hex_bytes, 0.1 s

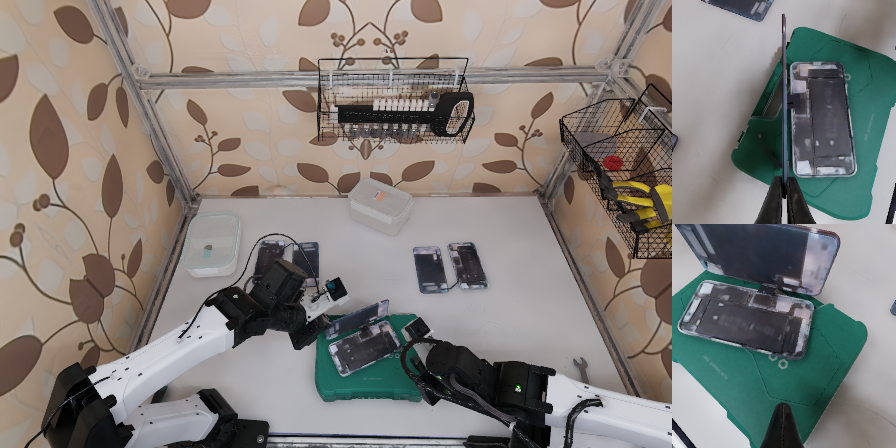R 135 781 303, -43 71 56, 79 1 61, 0. L -51 749 375, 57 78 24, 39 -1 -92, 2. Camera 893, -3 75 66, 100 4 0

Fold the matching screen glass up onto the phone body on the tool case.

800800800800800800FFF7FE7FE804800800800FFF
